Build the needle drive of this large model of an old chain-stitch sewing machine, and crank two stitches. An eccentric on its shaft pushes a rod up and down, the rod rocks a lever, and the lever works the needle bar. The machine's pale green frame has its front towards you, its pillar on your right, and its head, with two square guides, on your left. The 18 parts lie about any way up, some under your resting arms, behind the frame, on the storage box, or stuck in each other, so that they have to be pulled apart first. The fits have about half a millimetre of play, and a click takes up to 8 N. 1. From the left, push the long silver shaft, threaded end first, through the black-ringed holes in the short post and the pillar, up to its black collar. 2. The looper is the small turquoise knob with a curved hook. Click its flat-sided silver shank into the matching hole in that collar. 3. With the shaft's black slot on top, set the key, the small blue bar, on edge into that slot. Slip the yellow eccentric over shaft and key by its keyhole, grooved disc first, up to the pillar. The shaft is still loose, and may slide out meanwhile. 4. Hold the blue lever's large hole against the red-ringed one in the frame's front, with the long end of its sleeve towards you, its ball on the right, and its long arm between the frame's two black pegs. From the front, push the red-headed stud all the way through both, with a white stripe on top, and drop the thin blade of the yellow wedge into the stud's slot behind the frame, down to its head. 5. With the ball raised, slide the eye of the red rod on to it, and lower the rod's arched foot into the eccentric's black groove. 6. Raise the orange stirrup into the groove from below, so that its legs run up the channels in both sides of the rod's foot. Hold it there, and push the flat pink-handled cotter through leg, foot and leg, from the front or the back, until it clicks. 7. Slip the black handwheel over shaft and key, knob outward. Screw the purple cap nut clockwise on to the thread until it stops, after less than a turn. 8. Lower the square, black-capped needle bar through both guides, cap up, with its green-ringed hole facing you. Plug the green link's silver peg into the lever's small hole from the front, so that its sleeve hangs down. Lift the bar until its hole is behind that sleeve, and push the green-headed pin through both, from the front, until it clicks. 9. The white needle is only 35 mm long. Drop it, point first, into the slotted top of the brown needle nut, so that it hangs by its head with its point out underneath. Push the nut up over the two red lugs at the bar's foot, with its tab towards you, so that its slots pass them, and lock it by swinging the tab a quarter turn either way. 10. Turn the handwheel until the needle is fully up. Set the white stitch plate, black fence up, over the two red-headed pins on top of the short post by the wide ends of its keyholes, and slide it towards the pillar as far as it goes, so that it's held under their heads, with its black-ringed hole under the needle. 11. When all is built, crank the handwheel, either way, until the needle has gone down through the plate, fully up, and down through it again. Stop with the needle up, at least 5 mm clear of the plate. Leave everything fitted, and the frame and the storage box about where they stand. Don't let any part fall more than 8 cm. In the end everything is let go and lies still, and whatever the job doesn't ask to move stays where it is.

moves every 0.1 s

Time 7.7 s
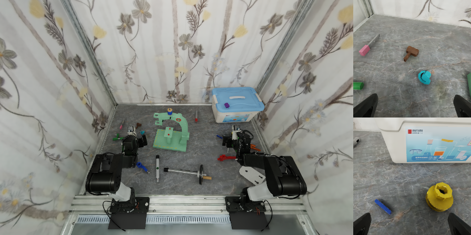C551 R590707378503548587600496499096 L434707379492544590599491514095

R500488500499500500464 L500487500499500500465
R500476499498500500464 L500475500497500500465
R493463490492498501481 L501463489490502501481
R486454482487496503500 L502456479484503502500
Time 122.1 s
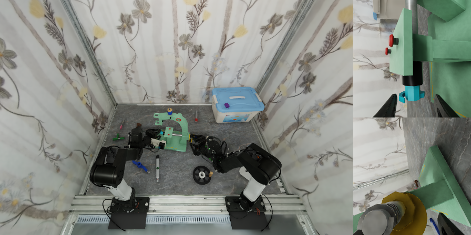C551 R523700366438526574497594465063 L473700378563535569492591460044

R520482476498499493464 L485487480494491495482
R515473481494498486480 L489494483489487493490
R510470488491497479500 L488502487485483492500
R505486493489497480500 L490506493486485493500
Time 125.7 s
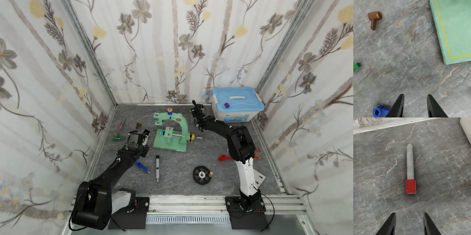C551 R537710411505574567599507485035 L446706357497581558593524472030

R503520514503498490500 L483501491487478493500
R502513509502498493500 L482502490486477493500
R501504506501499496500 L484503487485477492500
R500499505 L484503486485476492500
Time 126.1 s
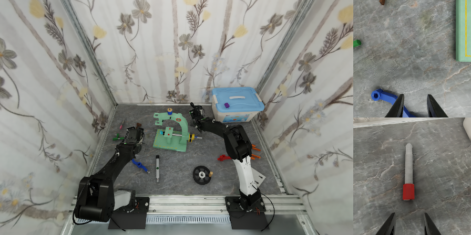C551 R537714413508573568599501487035 L441706355492588547599514491030

R501500503 L485503485484477492500
R501501503 L487503485484477491500
R501502502 L488503484484477491500
R501504500 L488503483484478491500
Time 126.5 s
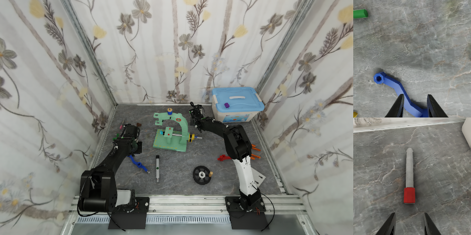C551 R537713415508572569599501487035 L436708352491594532599506513030

R501505498 L489503483484478491500
R501505498 L489502483484478490500
R501503498 L490502483484478490500
L490502483484478490500
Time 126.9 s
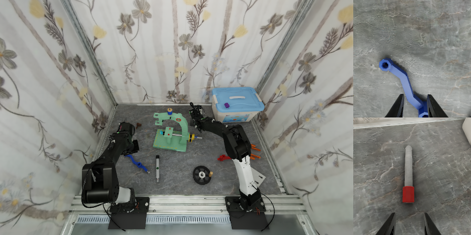C551 R537714414509572568599500487035 L431709350494598519594499535030

L492503483484479490500
L494503483484481491500
L497502485487485493500
L500503488490490495500
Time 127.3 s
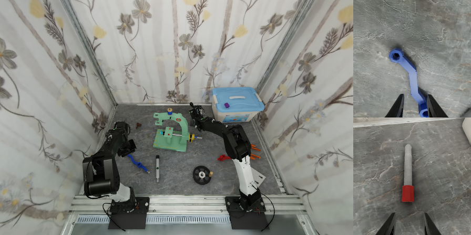C551 R537714414509573568599499487035 L428710347499600507586497552030

L502504491492493496500
L502506493493495497500
L502508494493495497500
L501506495494496498500
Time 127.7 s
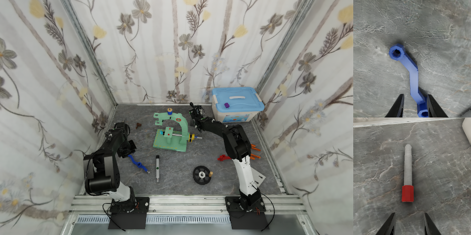C551 R537714414509573568599499487035 L428712346502600503583497556030

L501503495495498499500
L501501496496499499500
L501500496497499499500
L501500496497499499500
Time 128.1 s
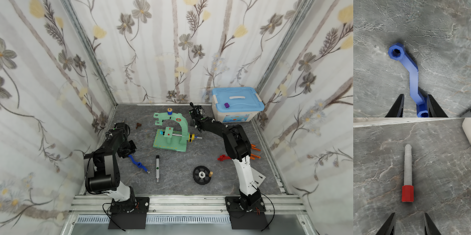C551 R537714414509573568599499487035 L428713346502600503582497557030

L500500496496499500500
L500500496497500500500
L500500496
L500498498
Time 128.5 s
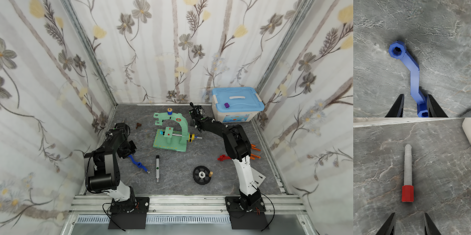C551 R537714414509573568599499487035 L428713345503600500582497558030

L500498499
hold
hold
hold
